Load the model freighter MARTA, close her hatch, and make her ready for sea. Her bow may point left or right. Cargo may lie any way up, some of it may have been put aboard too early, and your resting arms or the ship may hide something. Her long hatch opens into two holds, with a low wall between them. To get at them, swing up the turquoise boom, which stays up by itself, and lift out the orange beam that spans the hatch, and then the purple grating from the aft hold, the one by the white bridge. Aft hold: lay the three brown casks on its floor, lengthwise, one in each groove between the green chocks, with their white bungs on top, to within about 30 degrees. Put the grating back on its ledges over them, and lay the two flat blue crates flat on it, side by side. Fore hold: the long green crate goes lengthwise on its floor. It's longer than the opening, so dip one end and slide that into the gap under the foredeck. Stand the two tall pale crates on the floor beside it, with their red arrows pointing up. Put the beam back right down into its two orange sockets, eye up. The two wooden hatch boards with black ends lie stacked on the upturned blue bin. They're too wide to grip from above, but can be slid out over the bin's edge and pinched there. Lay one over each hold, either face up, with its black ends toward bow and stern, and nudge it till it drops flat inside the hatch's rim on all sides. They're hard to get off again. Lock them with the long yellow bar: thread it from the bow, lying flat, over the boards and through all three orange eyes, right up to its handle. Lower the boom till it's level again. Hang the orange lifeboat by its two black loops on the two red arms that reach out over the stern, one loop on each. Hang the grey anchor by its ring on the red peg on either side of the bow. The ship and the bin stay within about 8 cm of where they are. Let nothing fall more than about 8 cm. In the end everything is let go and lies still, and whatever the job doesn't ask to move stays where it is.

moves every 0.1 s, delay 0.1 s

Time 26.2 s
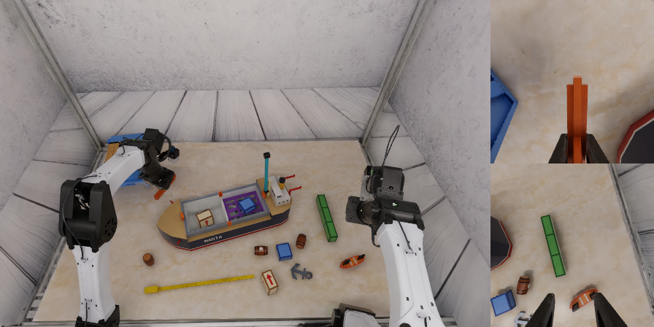C549 R576669351512584554598500478041 L425701397506597523589505455015

L505517506501504495490
L505518505500503495490
L505519503499502495490
L505520502499502495490
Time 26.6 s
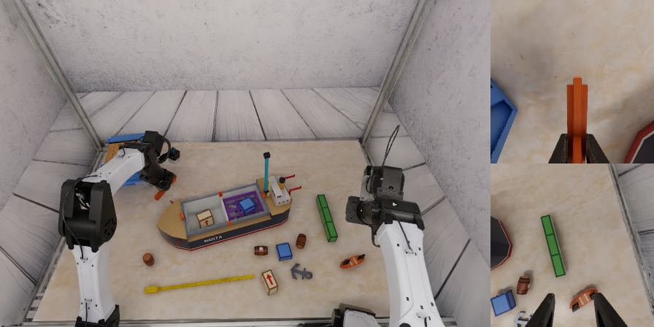C549 R576669351512584554598500478041 L426704398507597525588505453015

L504521502499502495490
L505520502499502496490
L504520502499502496490
L504519501499502496490
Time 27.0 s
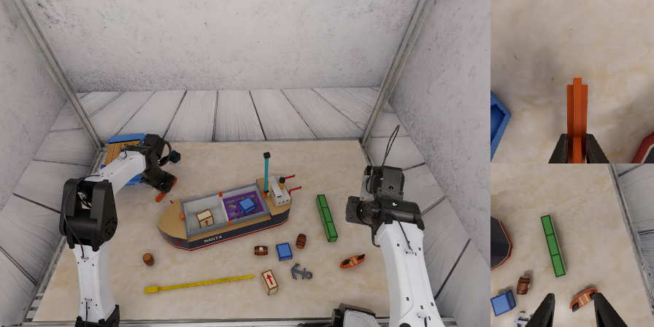C549 R576669351512584554598500478041 L426707398507597524588505453015

L504516501499502496490
L504516501499501496490
L504516501498501496490
L504515500498501496490
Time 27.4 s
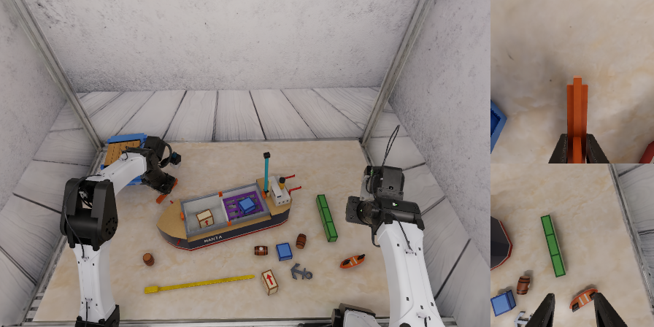C549 R576669351512584554598500478041 L426709398507597524588505453015

L504514500498501496490
L504511501499501496490
L504510501499501496490
L504511500499501496490
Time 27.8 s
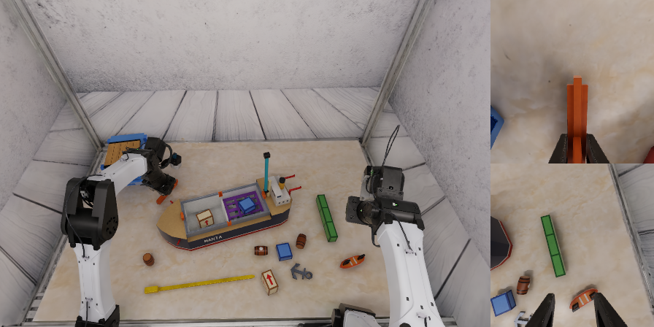C549 R576669351512584554598500478041 L426710398507597524588505453015

L504511500498501496490
L504510499498501496490
L503506500499501497490
L502500501
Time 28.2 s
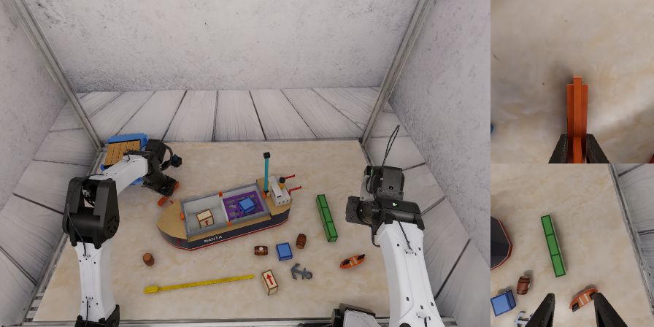C549 R576669351512584554598500478041 L426713398510597523588502452015

hold
hold
hold
hold
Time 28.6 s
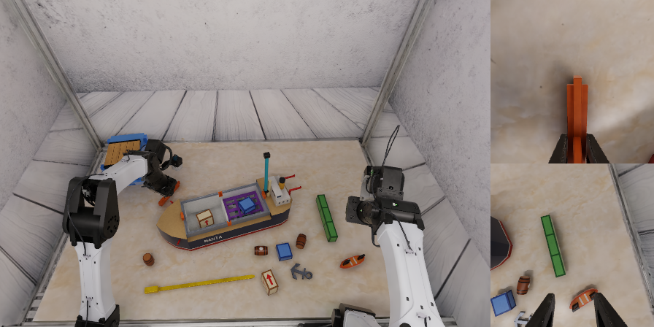C549 R576669351512584554598500478041 L427713398512597523588501452015

hold
L499499500500500500520
L499499500500500500520
L499499500500500500516
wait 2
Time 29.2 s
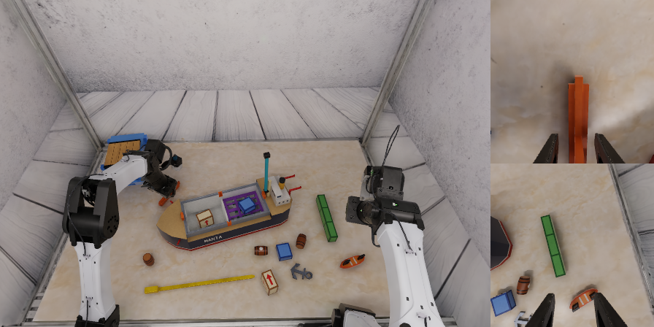C549 R576669351512584554598500478041 L427713398511597523588501452033

hold
R486500494499499501500 L500497499
R472499488497498502500 L500495499
R461499481495498502500 L500492498
R471499481495500502500 L500492498
R474497480495502501500 L499488498
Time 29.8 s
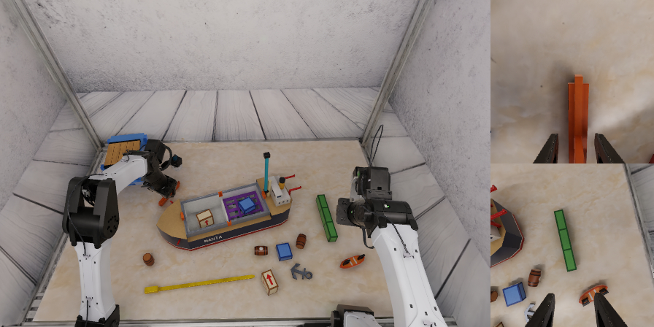C549 R565668348507585552599501485041 L426713398511597522588501452033

R473496479495502501500 L499483499
R464495477495499500500 L499479499
R476496480497501500500 L500479501
R479495480496502500500 L499474501503499500500
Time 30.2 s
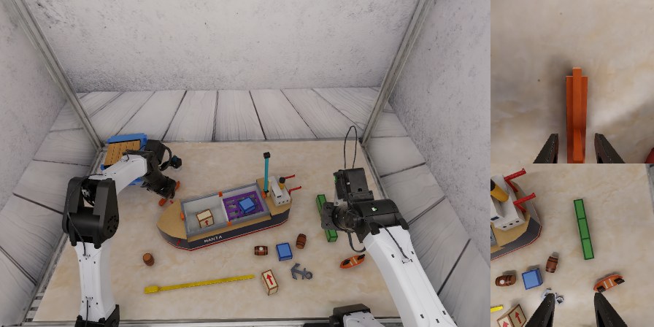C549 R554667344503587550600502491041 L426712396511597520588500452033

R477494479496502500500 L498470500504498500500
R467492478496499499500 L496465500505498500500
R478496483496501499500 L497468502505498500500
R481497483495502498500 L494469498505496500500
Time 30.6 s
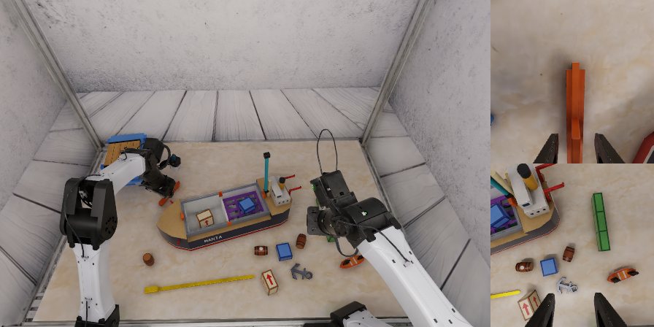C549 R543664339499588548600503497041 L426708396511597521588500452033

R479496483495501498500 L492471494505495500500
R469492481495498498500 L489469491506494500500
R479495485496500498500 L491474492505494500500
R480496488496499497500 L488475489505492500500
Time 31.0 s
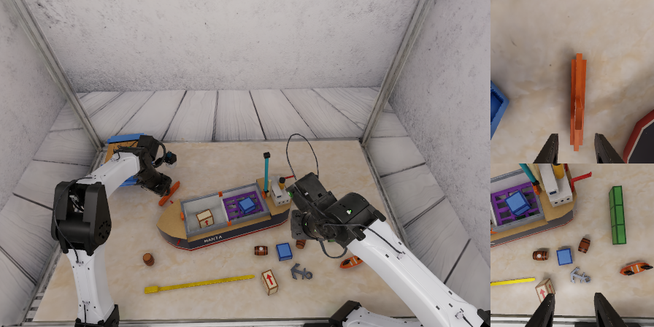C549 R532661335496589545600504501041 L423702393511596524589501454033

R477496489495497497500 L486477484505491501500
R468493489495494497500 L482476478506489501500
R477496491496496497500 L485477487507491501500
R478498496495495496500 L484475489508490501500
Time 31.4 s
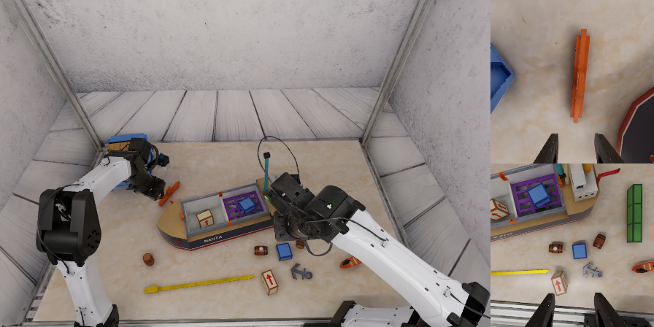C549 R522659333493591541600504508041 L420698386510596526592501460033

R475499500494494496500 L483476488508489501500
R465499503493490496500 L480477481508488501500
R461502505492487497500 L479473480509488502500
R462503506491486496500 L479472481509488502500
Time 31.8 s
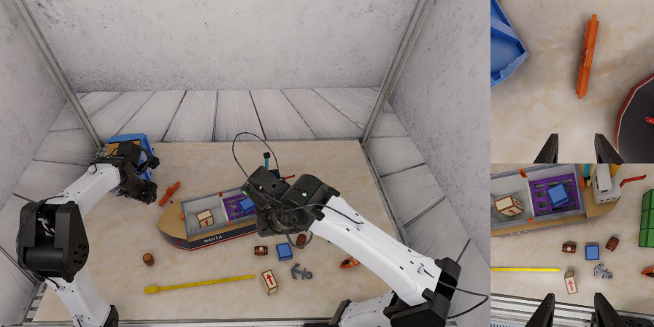C549 R511658336492593537599503514041 L415694379508595531595502468033

R462502507491484496500 L479474481509487502500
R474503501493487496500 L483481488507490502500
R477507504493486496507 L483482486507490502500
R477509508494485496507 L481480484507489502500
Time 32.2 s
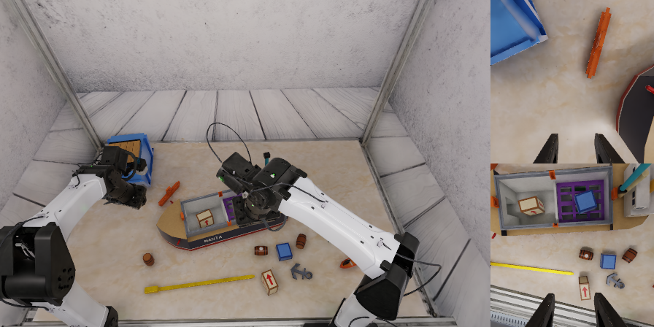C549 R500658340489595530597503525044 L410688373505593537597505476033

R472510516494484497500 L479479478507488501500
R480519522494486496505 L478475477508487502500
R491525527494488496505 L478476476507487502500
R498526531495489496500 L478479474506488502500
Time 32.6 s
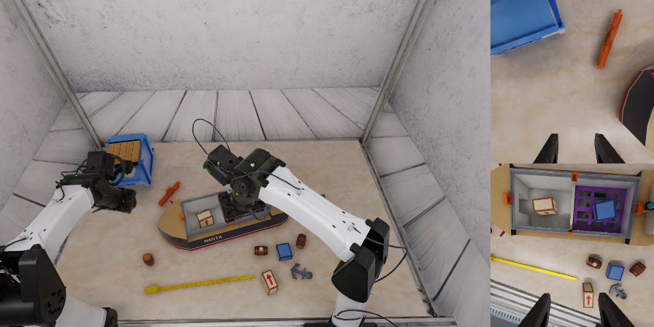C549 R492663347488596524593502537051 L405682366501590543599506486033

R500527532496490497500 L478480473505488501500
R500528532496490497500 L478481472505488501500
R503530531496491497500 L479482473505488501500
R501522521497493498500 L485487480503490502500
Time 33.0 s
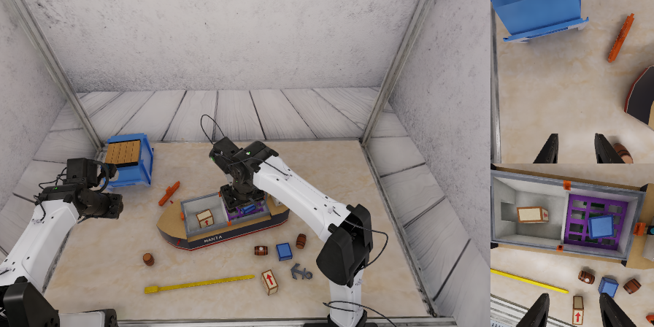C549 R493671359490598520591501542051 L398677358496587549600507496033

R502522520497493498508 L486489481503491502500
R503524522497493498508 L486489481503491501500
R504528526497493498500 L483487478503490501500
R505525520496495498500 L487487483503492501500
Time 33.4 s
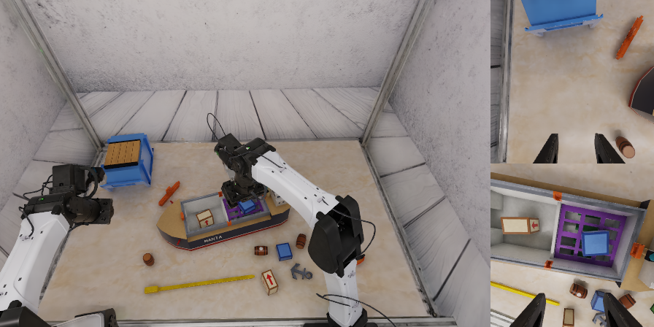C549 R495678367490598518589500545059 L394673353492586551600507504033

R503522516497494498500 L491491487503494501500
R501517512497494499500 L494494490502495501500
R501516512498495499500 L494495491502495501500
R503517510497496498500 L494494492502495501500
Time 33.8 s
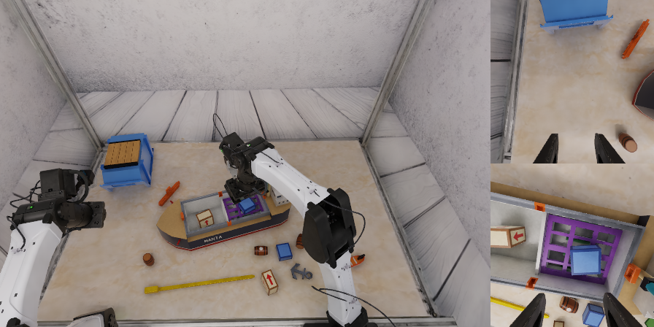C549 R496683373491598516588500548059 L392671350490585552599507507033

R503516507497497498500 L494495493501495501500
R502513505497497499500 L495496494501495501500
R502511504497497499500 L496496494501496501500
R502511504497497499500 L495495495502496501500
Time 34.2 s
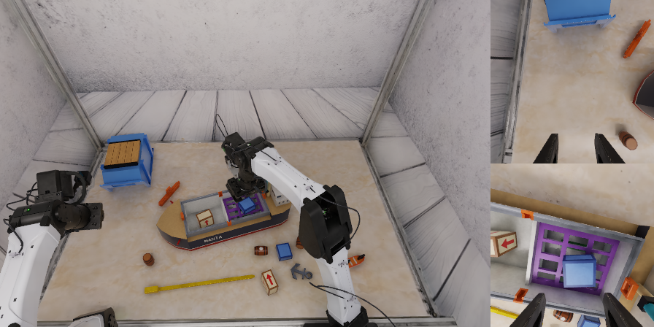C549 R496686376491598516587500550059 L392671349489585552599507509033

R502512503497497499500 L495495494502496501500
R502513502496497498500 L495495495502496501500
R501511500496498499500 L496496495501496501500
R501509499496498499500 L497497496501497501500
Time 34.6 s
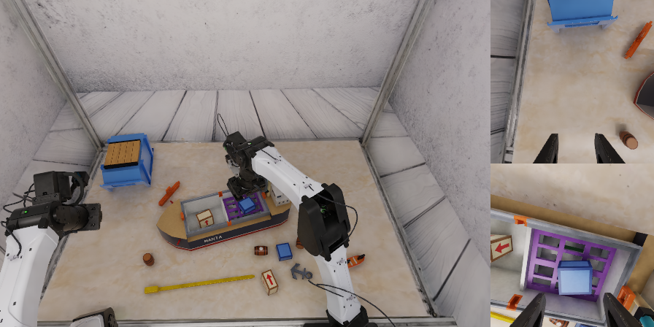C549 R497688379491598516586500551059 L391670348488584553599507510033

R501507496497499499500 L497497497501497501500
R501505496497499499500 L497497498502497501500
R501506496497499499500 L497497498502497501500
R502506495497499498500 L497497498501497501500
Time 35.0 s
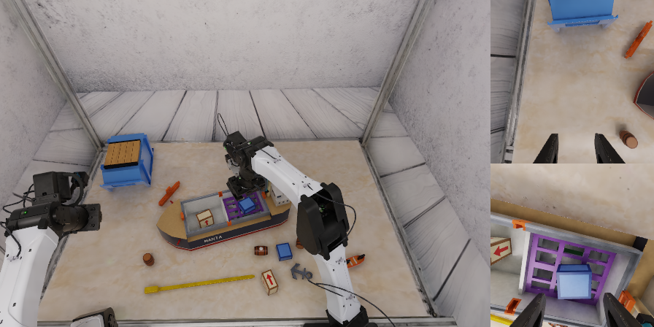C549 R496689379491598516586500551059 L391670347488584553599507511033

R501505496497499499500 L497498499
R501505496497499499500 L498499500
R501503496
R501501497
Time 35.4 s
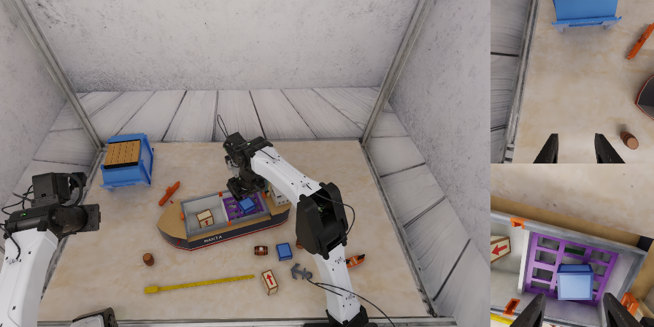C549 R497690378491599513586500551059 L390669347486584553599508513033

hold
hold
hold
hold
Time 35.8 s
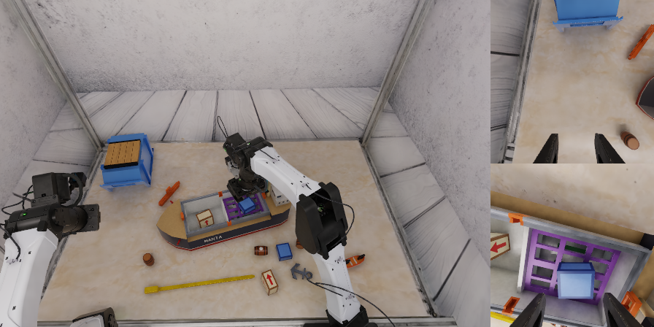C549 R497690378492599513586501552059 L390669347486584553599508513033

hold
R499506503501500500500
R499514505502499500500
R499522505
R501529502
R502527501500500499500
R501522501
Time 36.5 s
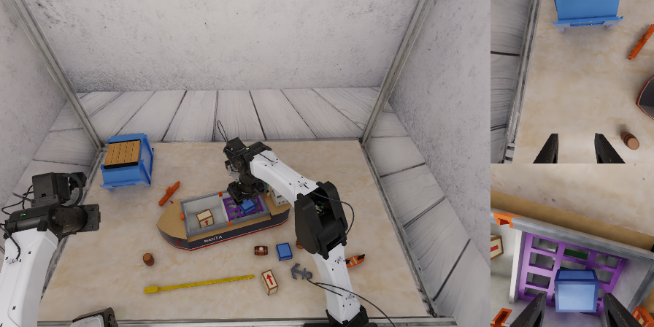C549 R497697378492599512585500553059 L390669347486584553599508513033

R501516502
R502514501
R502509501
R502506501
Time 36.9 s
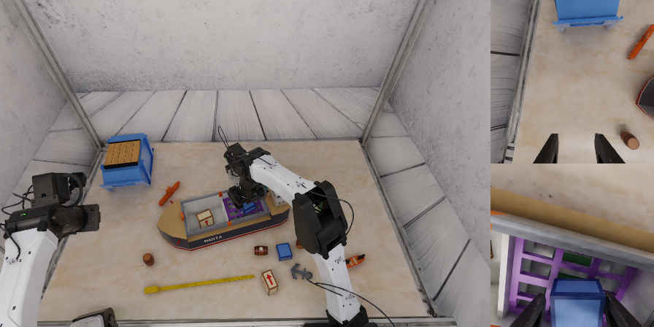C549 R497700378492599512585500553059 L390669347486584553599508513033

R502504501
R503504500
R503504500499500499476
R503504499499500499476
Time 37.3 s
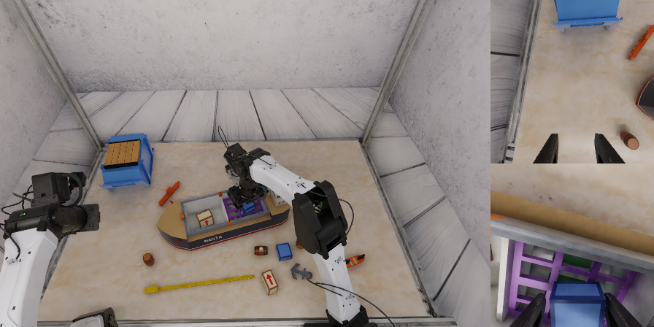C549 R497700378492599513585500553049 L390669347486584553599508513033

R503504499499500499487
R502504499499500499491
R501504499499500499491
R501504499499500499491
R502499498
R502494498
R502487497
R502479497
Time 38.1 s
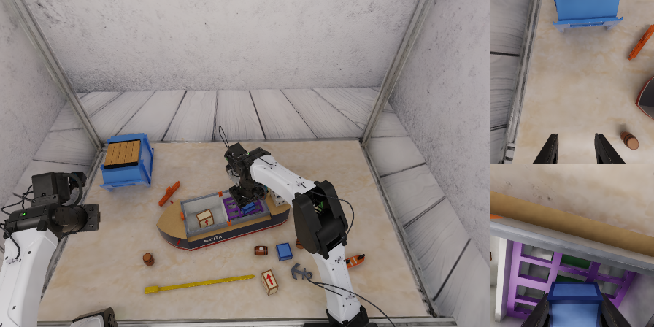C549 R497700378492599512585500553045 L390669347486584553599508513033

R501472498
R499466501
R499471501
R500476499
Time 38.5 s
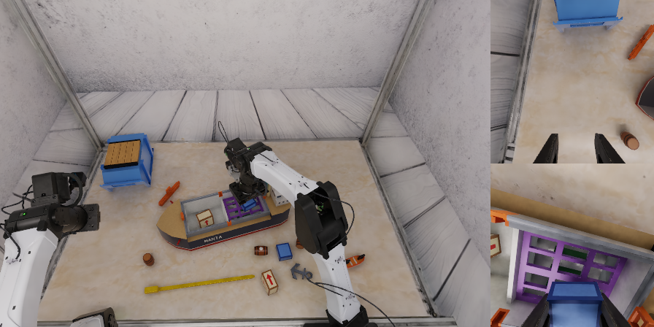C549 R497693378492599513585500553045 L390669347486584553599508513033

R501485498
R500491499
R500493500
R499493501
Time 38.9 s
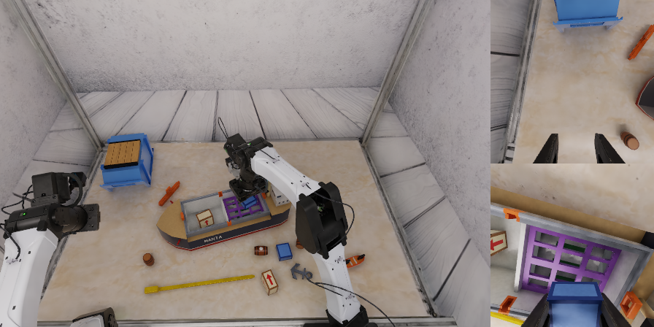C549 R498691377493599511585500553045 L390669347486584553599508513033

R498492502
R498492503
R498493503
R499496501
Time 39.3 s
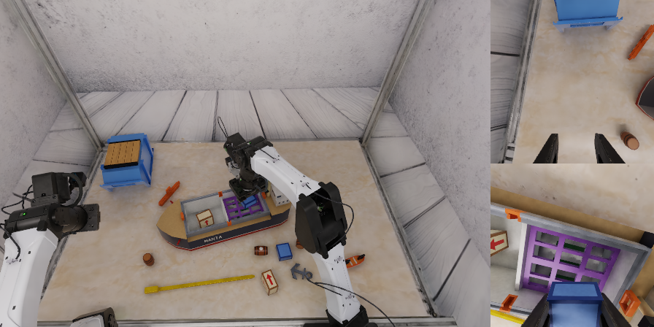C549 R497690378492599512585500553045 L390669347486584553599508513033

hold
hold
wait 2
R502482485500501500490
R505464469500502500490
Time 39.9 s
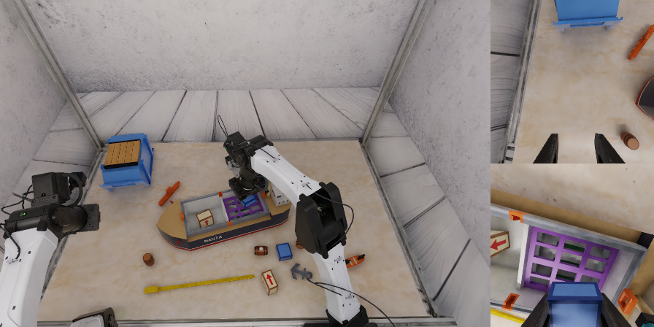C549 R497689378493599511585500553045 L390669347486584553599508513033

R508448456500503500490
R511434448501504501490
R511431445502504501490
R513436446501504501490
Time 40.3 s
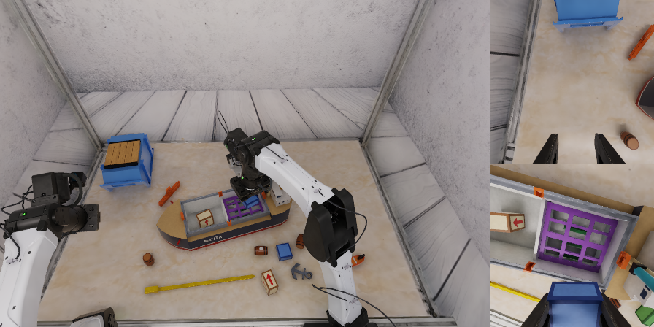C549 R500673366491599512586501551045 L390669347486584553599508513033

R514439449504504503490
R515439451508505506490
R518437451512505510490
R519438452515505513490
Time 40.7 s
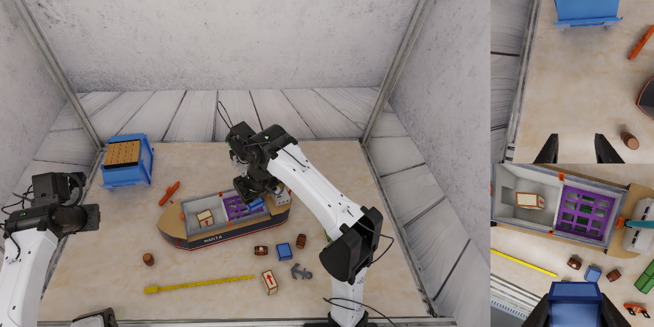C549 R502654352485597519587503550045 L390669347486584553599508513033

R525447459514504513490
R529454468513504512490
R535471485510505506490
R540485497507505502490
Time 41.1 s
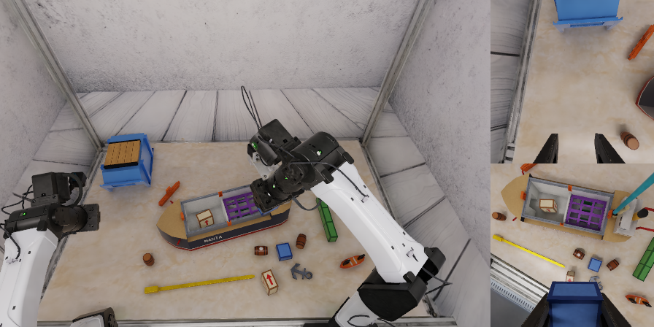C549 R511637340473590533587508549045 L390669347486584553599508513033

R541495506505505498490
R541500509504503496490
R540499509505501496490
R542499510505501496490
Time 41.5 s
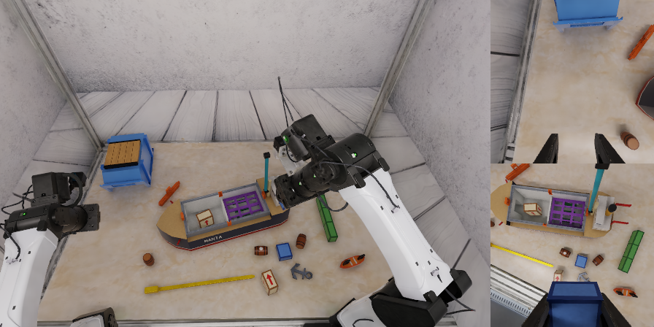C549 R526636344480590538591503541045 L390669347486584553599508513033

R529498505504499498490
R526500506503498497490
R528504508502498497490
R536506511502500496490
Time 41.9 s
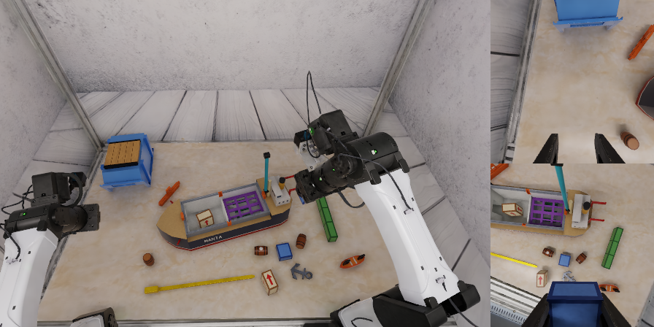C549 R537637347485590540593499537045 L390669347486584553599508513033

R534512515498500495490
R528516519496499495490
R523521523493498496490
R520525527492498497490
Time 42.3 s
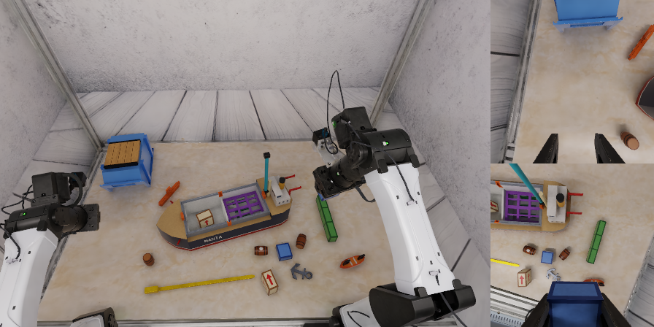C549 R549642353492593535594495533045 L390669347486584553599508513033

R518525528492498498490
R517524528493498499490
R511515522496498500490
R510515523498498500490
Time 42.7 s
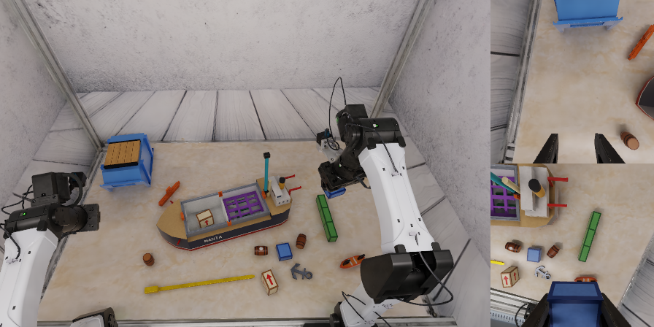C549 R556652361496597523594497533045 L390669347486584553599508513033

R511516525499499501490
R515521529499499501490
R511518525
R510519525500499501490
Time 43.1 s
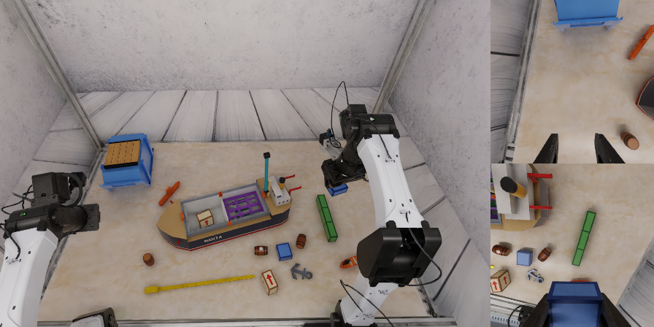C549 R561659368496598517595498532045 L390669347486584553599508513033

R511519527
R515524530501500501490
R512520526
R511521526
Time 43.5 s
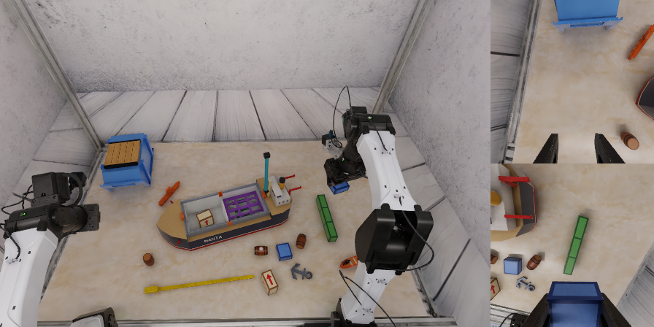C549 R566667375497599515595498531045 L390669347486584553599508513033

R511521527503499501490
R514526530
R511522524
R511522525502500501490
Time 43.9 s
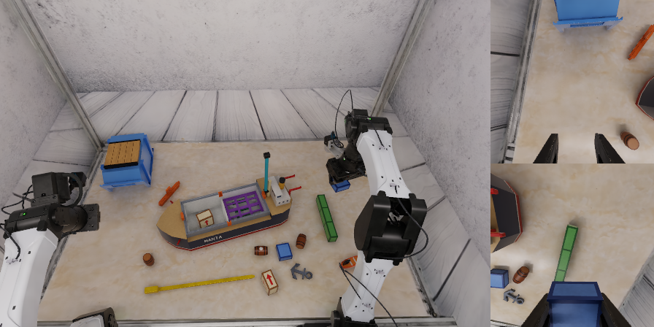C549 R571675382497599514595499531045 L390669347486584553599508513033

R512521526503500501490
R515526529503501501490
R511520523503500502490
R510520524504500502490
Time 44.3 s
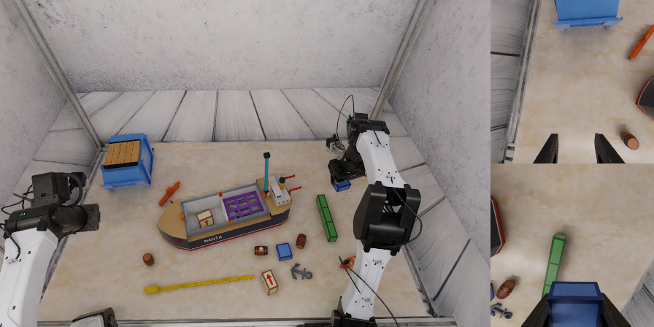C549 R575684388497599513596499529045 L390669347486584553599508513033

R511519527505499501490
R513524533505500501490
R510520526503500501490
R511522524503500501490
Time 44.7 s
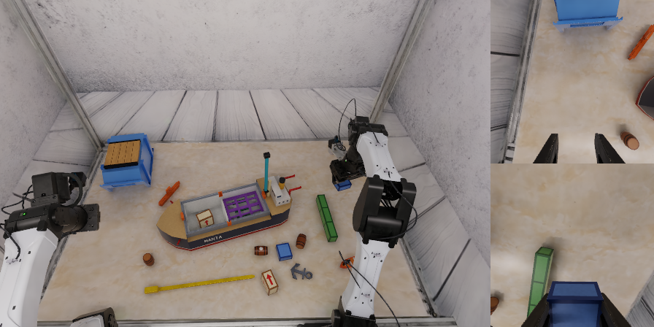C549 R580692395497599514596499528045 L390669347486584553599508513033

R511522524503500501490
R514524528504500501490
R513529525503500501490
R509528519
